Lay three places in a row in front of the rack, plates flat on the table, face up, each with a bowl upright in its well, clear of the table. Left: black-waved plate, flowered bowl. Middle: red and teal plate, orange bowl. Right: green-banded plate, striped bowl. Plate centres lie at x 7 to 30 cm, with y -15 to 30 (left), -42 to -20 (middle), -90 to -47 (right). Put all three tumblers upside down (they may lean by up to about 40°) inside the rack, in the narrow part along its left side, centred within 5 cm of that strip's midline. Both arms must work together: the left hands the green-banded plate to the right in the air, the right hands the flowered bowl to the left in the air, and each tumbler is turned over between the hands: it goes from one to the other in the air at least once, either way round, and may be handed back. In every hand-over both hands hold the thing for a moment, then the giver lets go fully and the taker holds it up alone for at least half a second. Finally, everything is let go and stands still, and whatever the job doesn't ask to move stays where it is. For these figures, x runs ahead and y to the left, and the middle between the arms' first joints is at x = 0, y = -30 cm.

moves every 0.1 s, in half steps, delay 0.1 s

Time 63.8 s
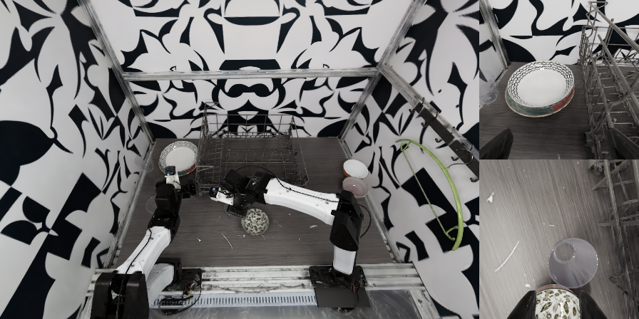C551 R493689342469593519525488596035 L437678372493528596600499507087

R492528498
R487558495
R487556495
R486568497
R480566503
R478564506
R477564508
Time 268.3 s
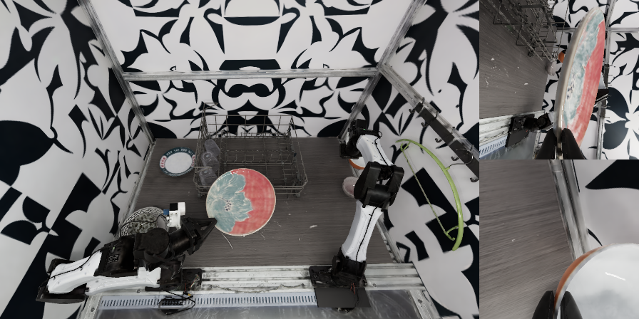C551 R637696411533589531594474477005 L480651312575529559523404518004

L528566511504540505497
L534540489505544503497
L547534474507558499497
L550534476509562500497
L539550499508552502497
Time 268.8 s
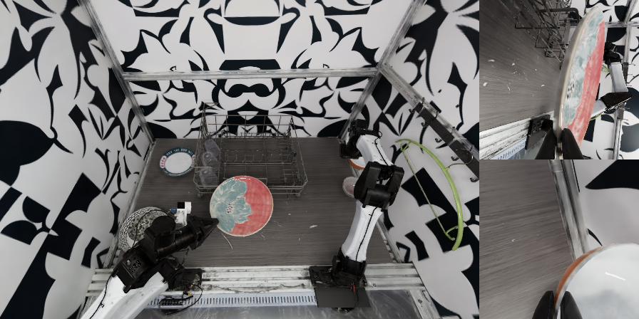C551 R637696411533589531594474477005 L481666318579535550530406518004

L528544504507538504497
L530548501505540503497
L529546502508542502497
L525558512508544502497
L518548508505534503497
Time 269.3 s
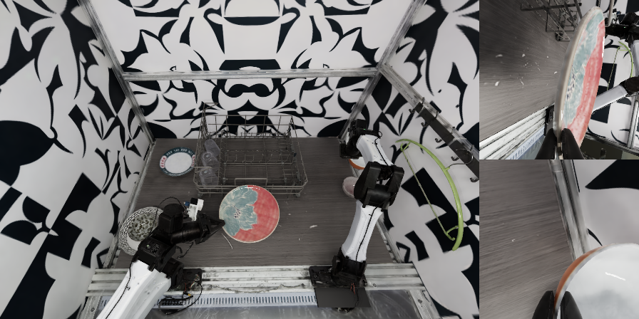C551 R637696411533589531594474477005 L485679322585541534539409513004

L518552505505536503497
L521554503505538503497
L523560508504542500497
L518552501500534500497
L515556497500532500497
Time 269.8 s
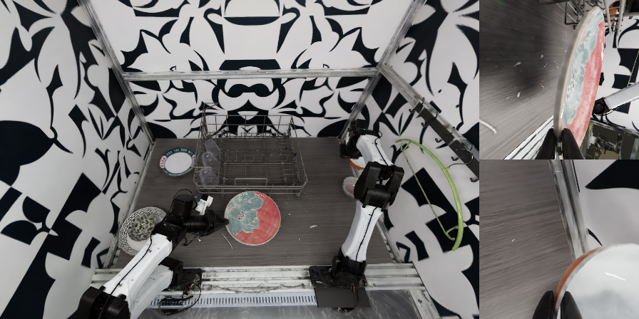C551 R637696411533589531594474477005 L487694328585549519548413508004

L516552495502532497497
L515552497500532496497
L510554490494524494497
L511536485499518490497
L512522484498516487497
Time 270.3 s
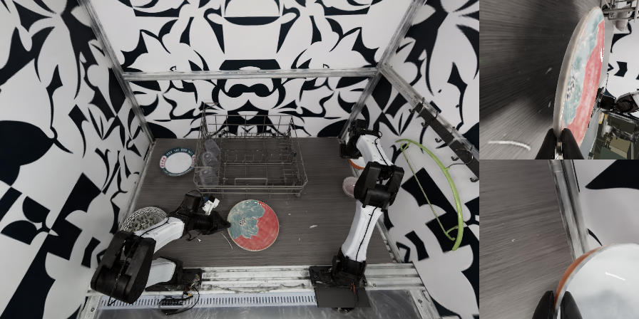C551 R637696411533589531594474477005 L488709331583554509555416501004

L509522475493512487497
L507526467486512488497
L505524462484510488497
L504520464481510489497
L504512464481508489497
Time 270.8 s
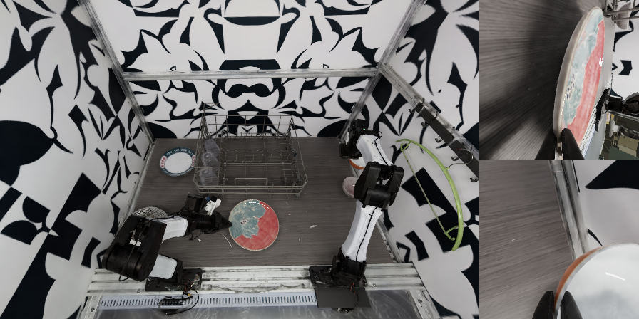C551 R637696411533589531594474477005 L489714333584553510554416495004

L503514463481508489497
L502518460480508491497
L500524459477508492497
L498522458478506494497
L497520457477506496497
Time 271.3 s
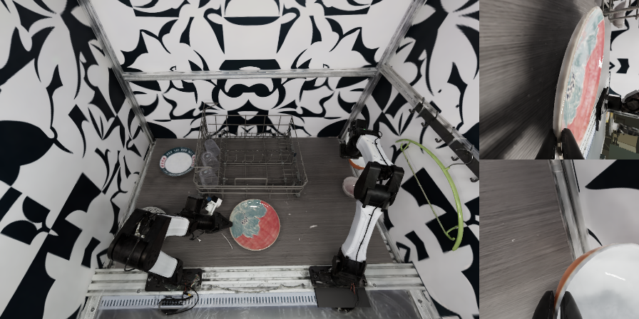C551 R637696411533589531594474477005 L490715334586550509551414491004

L495518456476504498497
L495520456475504500497
L495520456473504499497
L495520456473504499497
L496518459475504500497
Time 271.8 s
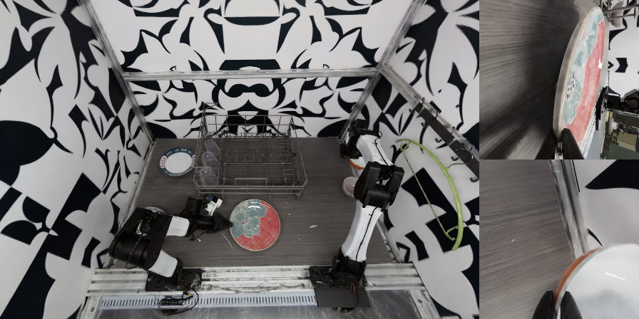C551 R637696411533589531594474477005 L490716333587549509549414491004

L495516465478504502497
L497512473483502502497
L497508480487502502497
L498506487492502502497
L498504492
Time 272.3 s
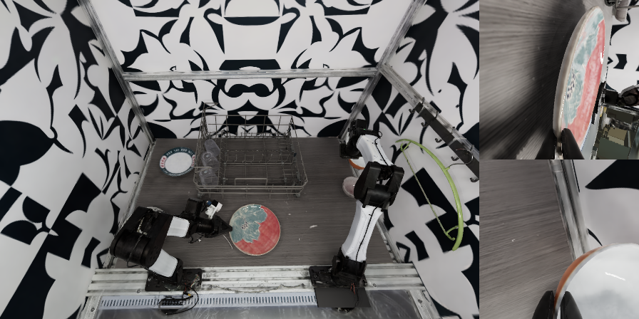C551 R637696411533589531594474477005 L490717329587549504549413498004

L499502497
hold
hold
L498502503
L498502503
